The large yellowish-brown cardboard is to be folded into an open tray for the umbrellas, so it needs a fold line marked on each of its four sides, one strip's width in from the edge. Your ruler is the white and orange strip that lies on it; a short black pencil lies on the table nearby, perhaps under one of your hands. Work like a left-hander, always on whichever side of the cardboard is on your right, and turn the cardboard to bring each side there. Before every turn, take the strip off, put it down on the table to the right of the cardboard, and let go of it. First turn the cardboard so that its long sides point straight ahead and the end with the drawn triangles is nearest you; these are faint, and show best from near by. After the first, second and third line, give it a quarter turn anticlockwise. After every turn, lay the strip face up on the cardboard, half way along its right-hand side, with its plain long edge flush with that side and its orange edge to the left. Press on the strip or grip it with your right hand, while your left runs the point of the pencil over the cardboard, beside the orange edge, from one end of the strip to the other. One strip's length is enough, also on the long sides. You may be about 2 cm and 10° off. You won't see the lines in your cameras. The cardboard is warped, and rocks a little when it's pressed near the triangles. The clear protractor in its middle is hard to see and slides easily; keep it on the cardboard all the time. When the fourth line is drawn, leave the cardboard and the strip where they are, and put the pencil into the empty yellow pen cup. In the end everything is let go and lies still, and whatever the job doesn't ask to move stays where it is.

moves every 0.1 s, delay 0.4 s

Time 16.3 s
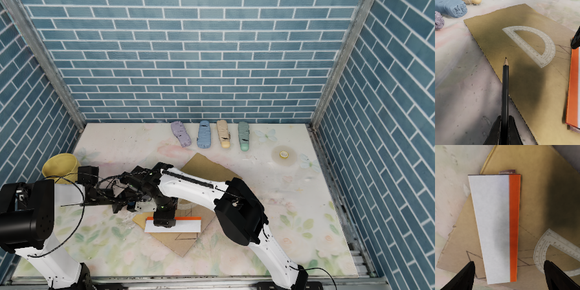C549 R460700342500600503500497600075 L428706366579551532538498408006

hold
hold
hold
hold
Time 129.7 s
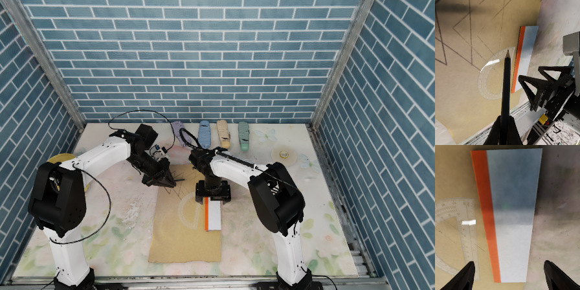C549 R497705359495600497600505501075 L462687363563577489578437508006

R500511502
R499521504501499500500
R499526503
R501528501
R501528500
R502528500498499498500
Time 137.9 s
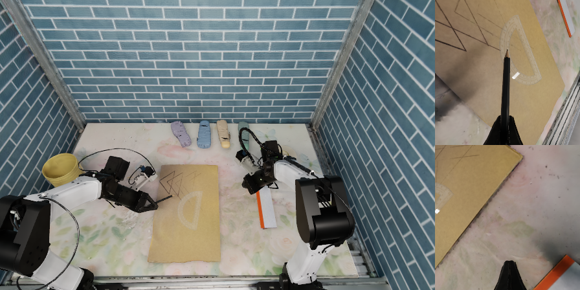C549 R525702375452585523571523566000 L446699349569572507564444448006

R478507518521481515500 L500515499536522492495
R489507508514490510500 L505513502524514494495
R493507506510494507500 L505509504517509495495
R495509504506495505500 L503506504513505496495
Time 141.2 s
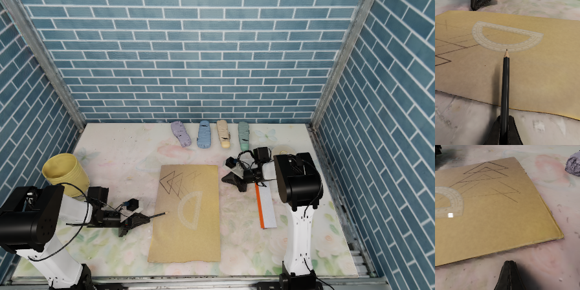C549 R506713388414549513517503599000 L438714346586548518521500402006

R471501512 L512500480500507502495
R470501511 L512501479500511502495
R468501509 L513501479501514502495
R466501506 L515500477501516502495
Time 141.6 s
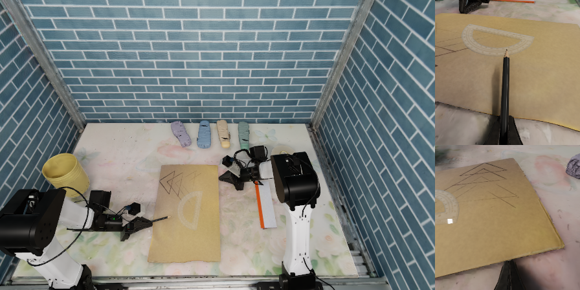C549 R502713390414549513516503599000 L441714341587547516518500402006

R464501503 L517501477501515502495
R464501501497500501500 L518500479501514502495
R465501498497500502500 L519500482502512502495
R465501497497499502500 L520501485502510502495
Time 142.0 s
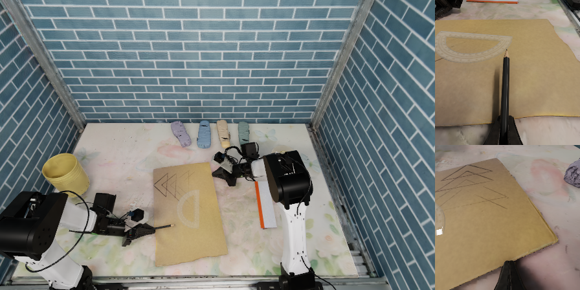C549 R496713395415550515518501598000 L445714336588547508510499401006

R465501494496499502500 L521500488502508502495
R465501493496499502500 L522501490502505502495
R465502491496499502500 L523501493502501502495
R465501490496498502500 L524501496503498502495
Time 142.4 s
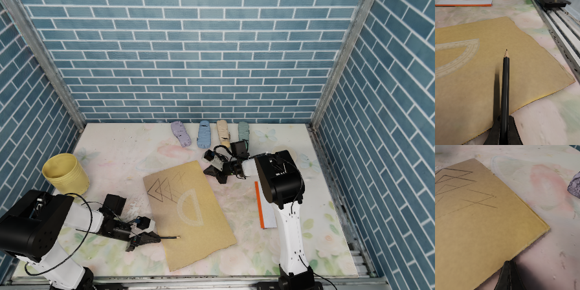C549 R487713398416551516519500598000 L451714328588546493494498400006

R465501489496497502500 L525501500503495503495
R465502487496496502500 L526500504502492503495
R467502485496493502500 L526500508503487503495
R468501484496491502500 L527500511503484503495
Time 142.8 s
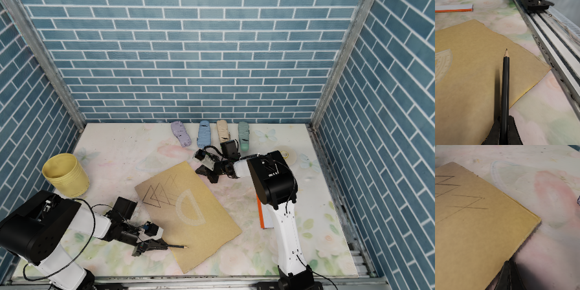C549 R478713398416551517519499598000 L458714322587546484483498402006

R468502482495488501500 L528500514503480502495
R469502479495486501500 L528500517502477501495
R469502476495484501500 L528499521502472501495
R470502473496483501500 L527499523501469502495
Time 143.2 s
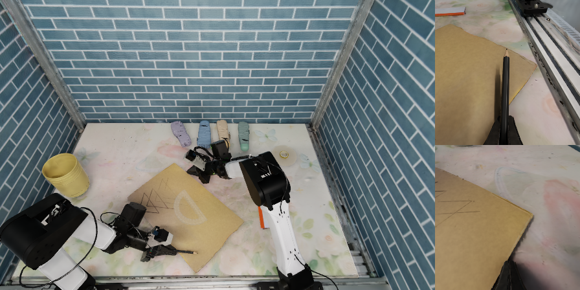C549 R468713398415551515517499599000 L467714317587547483482498402006

R471502471495485502500 L525499525501472502495
R471502469495487502500 L523499527500475501495
R472502468495489502500 L523500529500477501495
R472502468495490502500 L525500529501479501495
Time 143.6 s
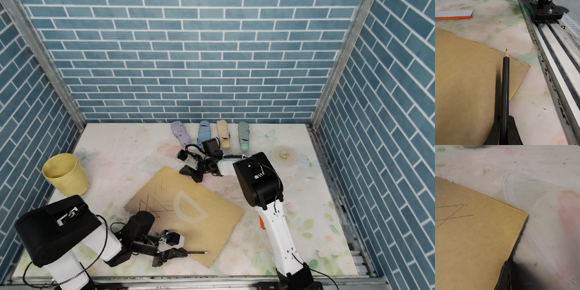C549 R460713397415552508508499600000 L476714316588547494494499400006

R472502469495490502500 L524500529501479501495
R473502470495491502500 L522500529501479501495
R476502472496492502500 L518500528500479501495
R479502472496492502500 L515500528501479501495
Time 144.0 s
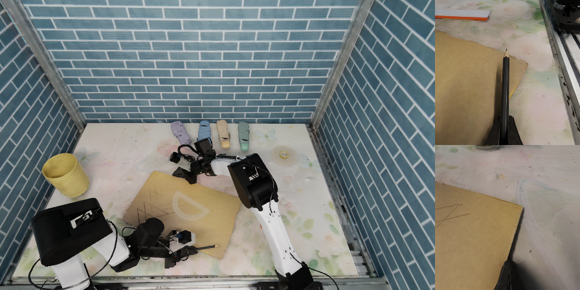C549 R455713393415552501501499600000 L483714319588548507508499400006

R482502474495493501500 L510500527501481501495
R484503475495494501500 L506500525501483501495
R487500481495494501500 L502498518501486501495
R489496487494495501500 L500495511502488501495
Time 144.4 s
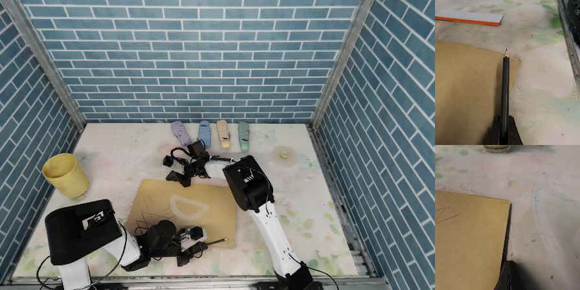C549 R448713388414552497495499600000 L492714323586548518521499402006

R489484493494495501500 L500482505502490501495
R489471497495495502500 L501470500501491500495
R490471496497495503500 L501471501501492499495
R491471496499496505500 L505474503502494496495
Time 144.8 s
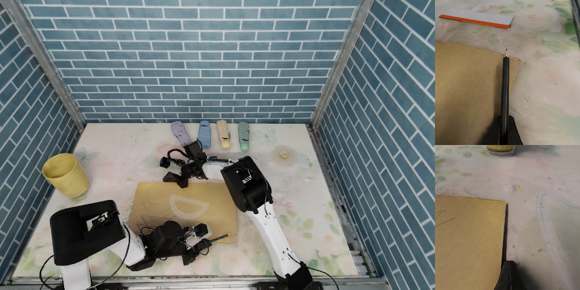C549 R446712387415552495494498600000 L494714325584549524528499404006

R492476495501496506500 L505484507502495496495
R491477496502496506500 L507484508502496495495
R490475497503496507500 L509480508503497493495
R490475497503496507500 L510479507503497492495
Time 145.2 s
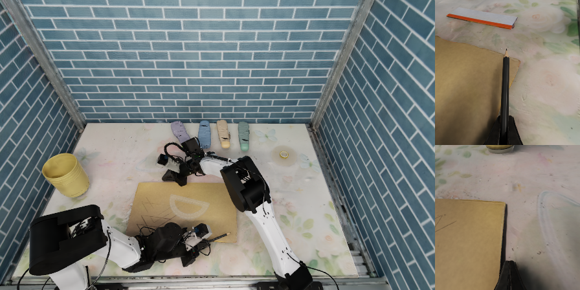C549 R445711387417555492493505600000 L493711323580553528533500406006

R490475498503496507500 L510480506503498493495
R491476500503497507500 L509483504503499494495
R493477502504498506500 L507488502502500495495
R495481502503499505500 L503495500
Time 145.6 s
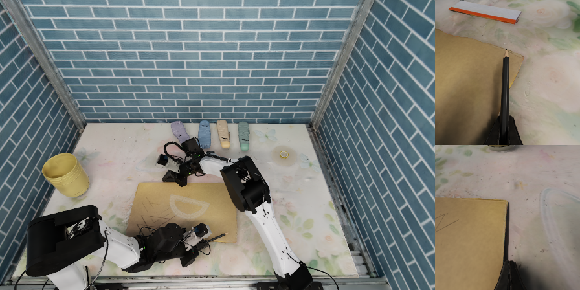C549 R445712387418556491493507600000 L491712324578555530535500406006

R498484503503499503500
R499487502
R499491502 L499503499
R501497501 L498504499
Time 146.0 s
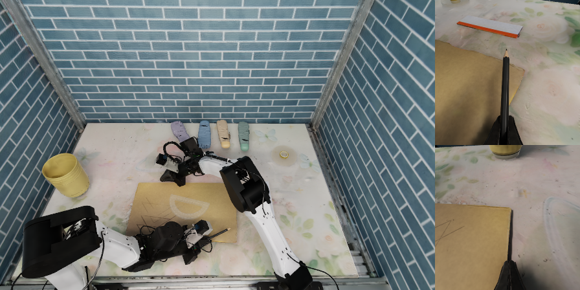C549 R443709386416553488490506599000 L494707325581549533537500407006

L498504498
R501504500 L498504499
R501504500 L498504499
R501504500 L498504499
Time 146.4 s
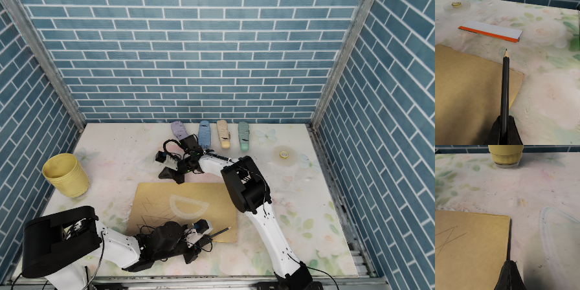C549 R442706386414550489489504599000 L494706325581548533537500407006

R501504500 L498504499
R501503500 L498504499
R501503500 L498504499
R501503500 L498504499
R501503500 L498503500
R501503500 L499503500
R501503500 L499502500
R501503500 L499502500
R501503501 L499502500
R501502501 L499502500
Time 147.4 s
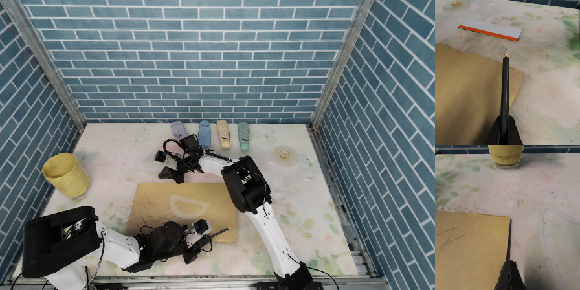C549 R442705386414550489489503599000 L494706325581548533537500407006

R502489500499502499500 L499495500498499501495
R504475500498503498500 L500487500496499502495
R530470495492515491500 L500479500485495503495
R556466490488526486500 L503470501476491503495
R578474485483535481540 L503469500467489504495
R587487489481541478540 L495478497461488508495
R590504490478543476540 L486488493457488511495
R592516485475544474537 L480491489455488512495
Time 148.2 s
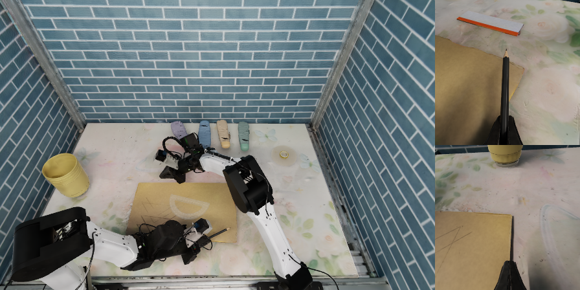C549 R446702384417555491494508600000 L494704325579553531540495408006

R593518481474544474530 L477490488454488511495
R595515478474544473512 L476487487455488510495
R597512476474544473500 L475485486455488509495
R598513473474544473500 L475486484455488509495
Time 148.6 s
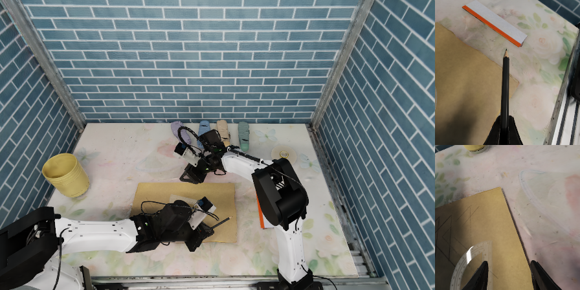C549 R471692380429570510532520593055 L495695327574564522551469420006

R599517469473544473500 L475488484454489509495
R599520465473543473500 L474491483454489510495
R598525464473543473500 L474490483454489509495
R596528462473543473500 L475487482454489509495
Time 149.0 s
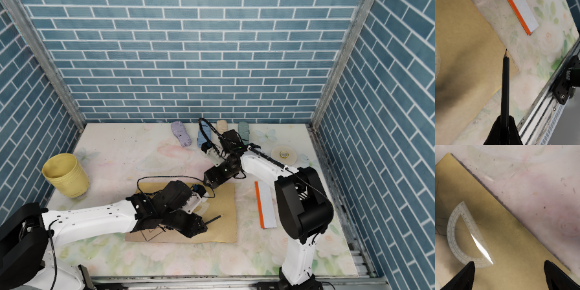C549 R499693376454587518571525566075 L489691327566575504564446446006

R579526466479531479500 L480486482460491507495
R562524470485519485500 L484486483467493505495
R537521476489509491500 L489487483477496503495
R519515482492504494500 L494488486485498501495
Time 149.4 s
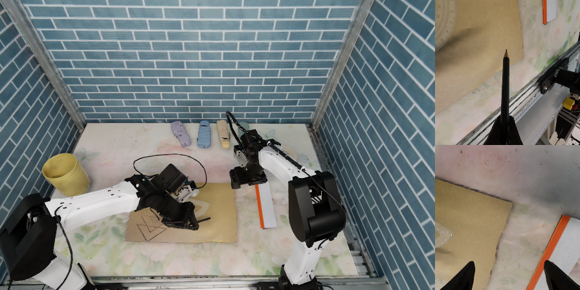C549 R527696371481598510596515525075 L482690326561577482574436480006

R508509489495501496500 L498488490490499500495
R506508490496501497500 L499489493493499499495
R505508490496501497500 L500490495494499499495
R505508490496501497500 L500490496495499499495
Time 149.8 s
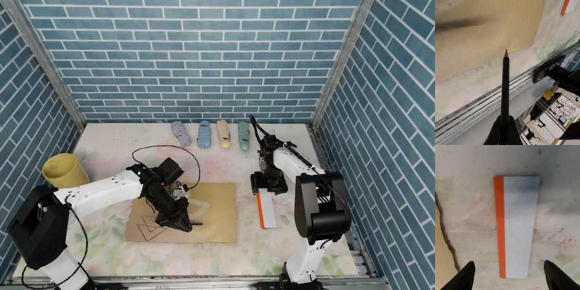C549 R545701366495600501600505502075 L478688324559573466579438503006

R505506492496501497500 L500492497496499499495
R503504496498501498500 L500495498
R502503497 L499497499
R501503497
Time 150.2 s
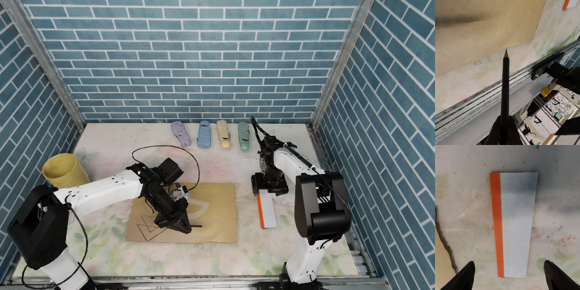C549 R546702365496600500600504502075 L478687322559572464578438505006

R500502498
hold
hold
hold
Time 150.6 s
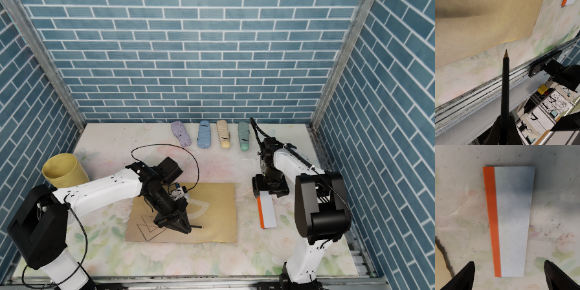C549 R547703364498600499600502502075 L477686322560570462578438508006

R500510499
R500518498
R500526497
R499527500
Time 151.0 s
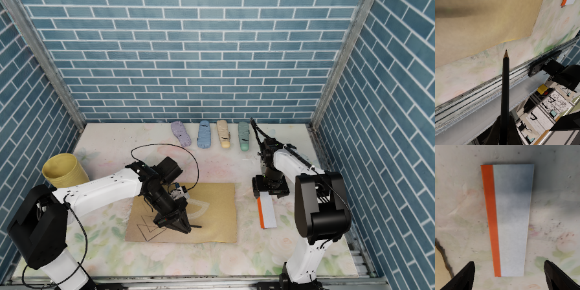C549 R547703363498600499600502501075 L477685322560570462578438508006

R499522506
R498517509504500501500
R498513510504500501500
R498512508504500501500
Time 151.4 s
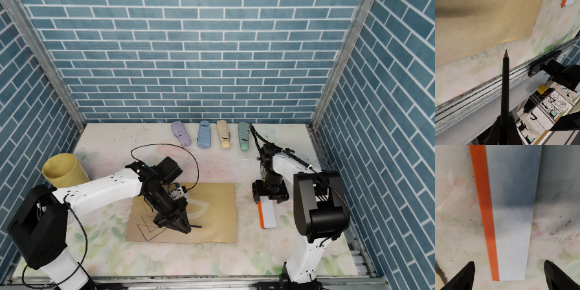C549 R547709360499600494600501501075 L477685322560570462578438508006

R498508507503500501500
R499504505
R499503504
R499503504
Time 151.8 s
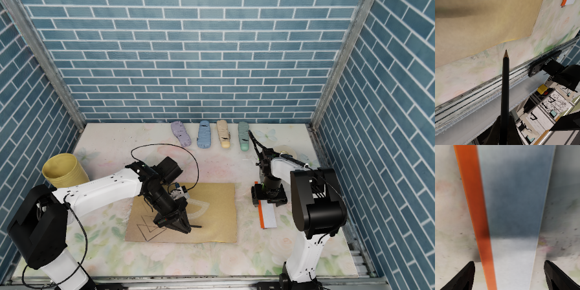C549 R547714361499600496600501501075 L477685322560570462578438508006

R499503503
R499503504
R499503504
R499502504
R499503504501500501478
R499503504501500501478
R499502503501500500488
R500502503501500500495
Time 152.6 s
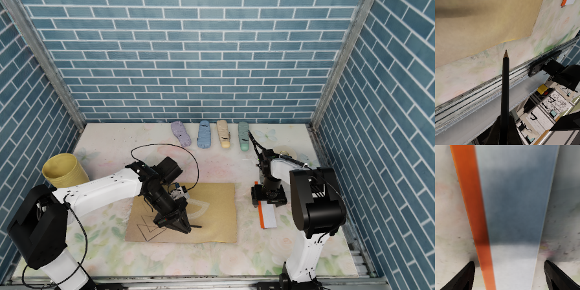C549 R547715361499600496600501501075 L477685322560570462578438508006

R500502503501500500495
R500502503
R500496503501500500506
R500489503
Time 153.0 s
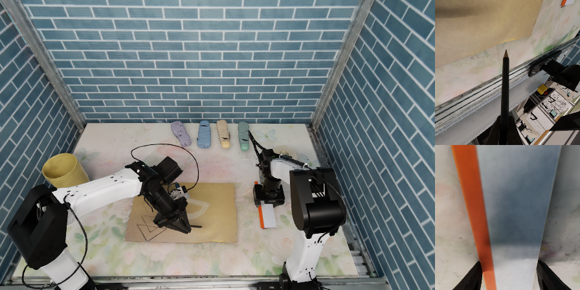C549 R547715361498600496600502501058 L477685322560570462578438508006

R489477501
R478464499
R459464495
R448467490502501500500
R443473485501503500500
R444477485501505499500
R445481488502506499500
R445487489501507499500
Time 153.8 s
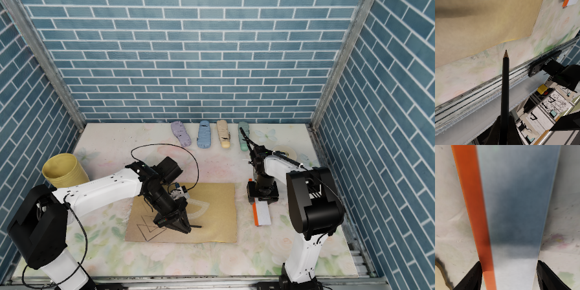C549 R539710361498600497600502503058 L477685322560570462578438508006

R464501491500507499500
R483511494499506499500
R497513498500505499500
R502513500501504499500
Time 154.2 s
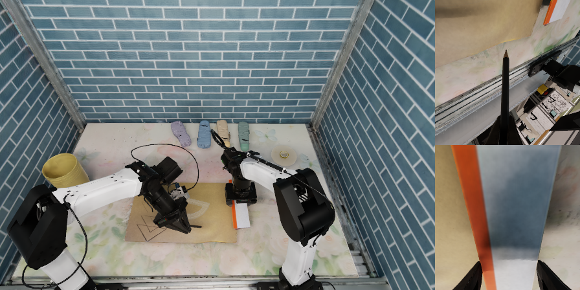C549 R519706357498600498600502505058 L477685322560570462578438508006

R501507501
R501502502
R501497503
R502497501
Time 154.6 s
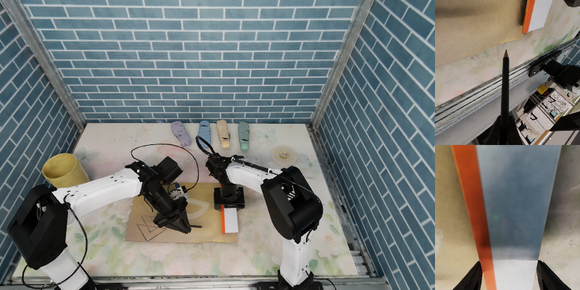C549 R511710354500600496600500502058 L477685322560570462578438508006

R502497500
R503497500
R503497499
R502497499
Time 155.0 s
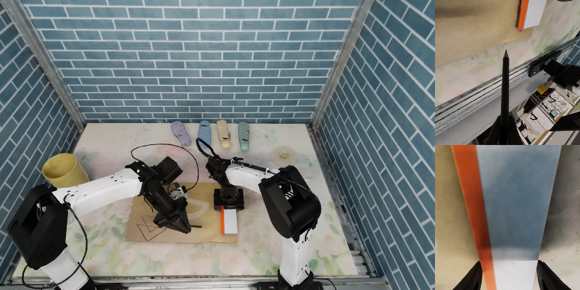C549 R511712354500600497600500500058 L477685322560570462578438508006

R501497500
R500497500
R500497500
R500497500
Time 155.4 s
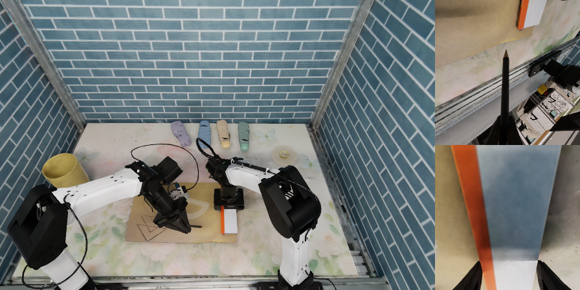C549 R511712354500600497600500500058 L477685322560570462578438508006

R500497500
R500497500
R500497500
R500497500
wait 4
R500504499
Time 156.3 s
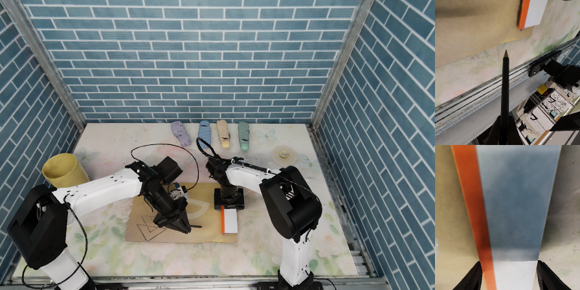C549 R511711355500600498600500500058 L477685322560570462578438508006

R500507500
R500507500500500500516
R499505502500500501516
R498504503500500501510
R498504503
R497504503
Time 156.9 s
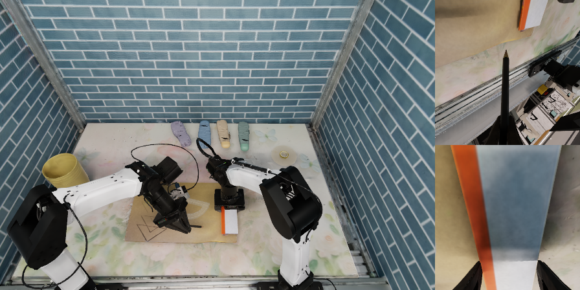C549 R512712354501600497600499500061 L477685322560570462578438508006

R497504503
R498492502
R498481502
R498479502
R497479502
R507486499
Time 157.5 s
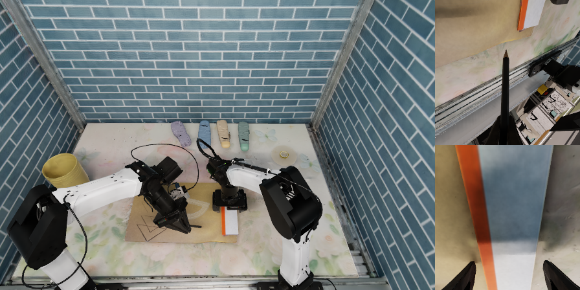C549 R512712354500600497600500500073 L477685322560570462578438508006

R516491497500500502500
R514498498500500502476 L506502498
R508505496500498502476 L511505496
R499508498500497502487 L522509494
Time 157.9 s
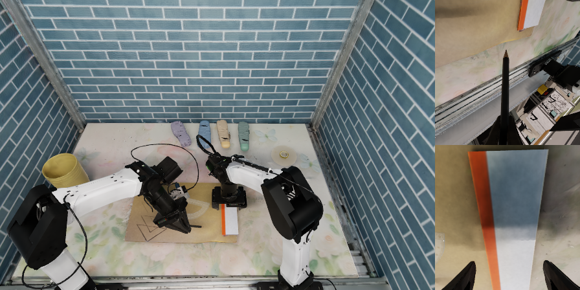C549 R512709355500600498600500499073 L477685322560570462578438508006

R495509498500497502500 L530514492
R495508500500497502500 L532522492
R495509499500497502500 L531531496
R496512498499497501500 L523533500498498502495
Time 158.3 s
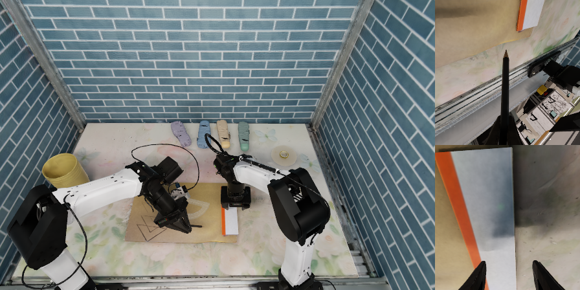C549 R517709354501600497600499496050 L479685322560570462578438508006

R496514497499498501500 L515533501498498502495
R496511498498498501500 L507531500498499502495
R496510497498498501500 L503530499
R496507497498498501500 L498529499498500502495
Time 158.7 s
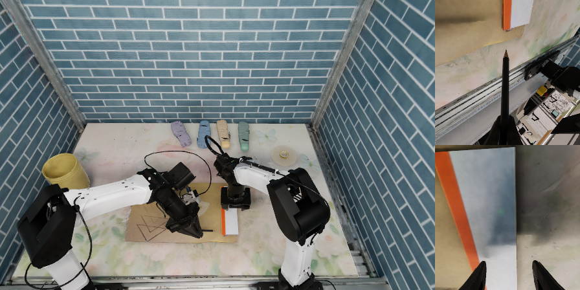C549 R517710355500600499600500497050 L487689319561570462577437506006

R497506497498498501500 L494529500498500503495
R497506496498498500500 L494524499498500503495
R497506496497498500500 L495520499498500502495
R498505496498498500500 L497517498
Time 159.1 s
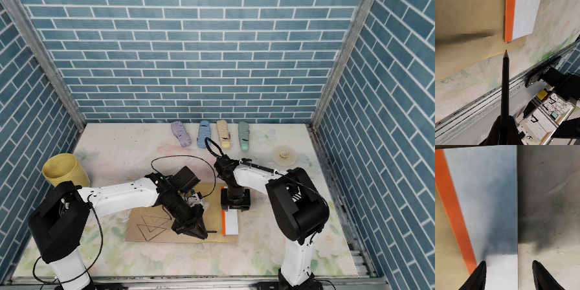C549 R517712355499600499600501497050 L490694320561570463577436507006

R498503497 L497516498
R498504497 L497515497
R499503497 L497515497498501502495
R499503497 L497513497498501502495
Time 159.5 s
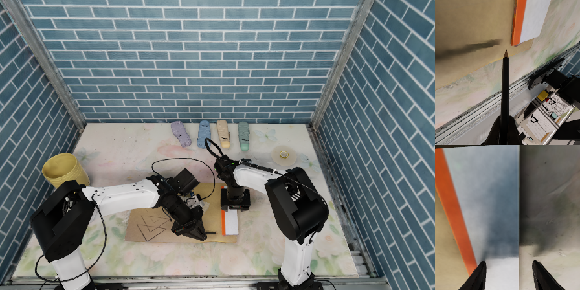C549 R517713355499600499600501497050 L489697320561570463577437508006

R499503497 L498508498
R499503497 L498506498
R499503497 L498506498
R499503497 L498506498
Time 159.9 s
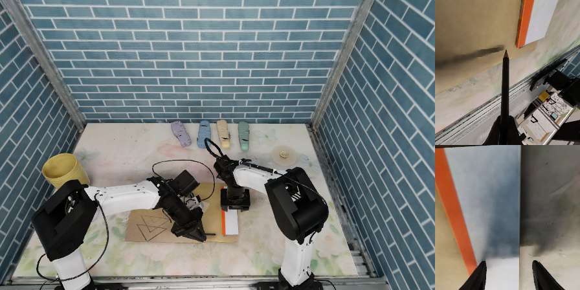C549 R517713355499600499600501498050 L489699320561570463577437508006

R499503497 L498505498
R499503497 L497505498499500503495
R499503497 L497505498499499503495
R500503497 L499505501500499503495
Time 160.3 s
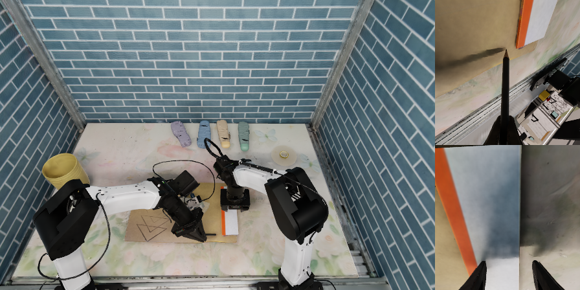C549 R517713355499600499600501498050 L489699320561569462577436507006

R500503497 L500504503501498503495
R499503497 L501504513502497503495
R499503497 L502504523504495503495
R500503497 L502505532505494503495
R499503497 L501505538508493504495
R500503497 L499505542508494504495
R500503497 L498505543508495505495
R499503497 L497504542506496505495
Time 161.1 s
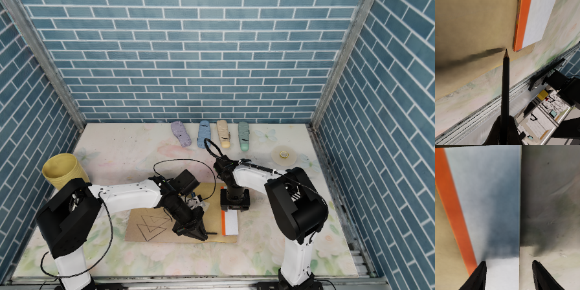C549 R516713355499600499600501498049 L490699322562568462576435508006

R499503497 L496503540505497505495
R500503497 L494503538504498505495
R500503497 L494503537503499505495
R499503497 L493503536502499505495
